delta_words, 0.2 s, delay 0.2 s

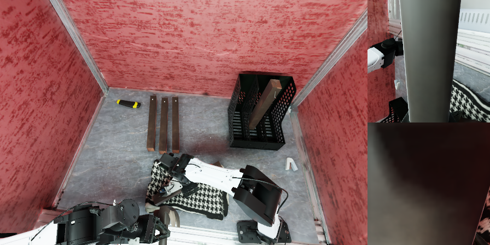R 1 820 180, 1 100 0, -48 1 88, 71. L -66 639 -6, 76 63 -16, -64 77 -2, 28. Camera 853, -1 85 52, 100 1 0

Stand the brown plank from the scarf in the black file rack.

R left 2 up 12 near 3 cw 1 open 1 L right 1 away 1 tipaway 1 close 28
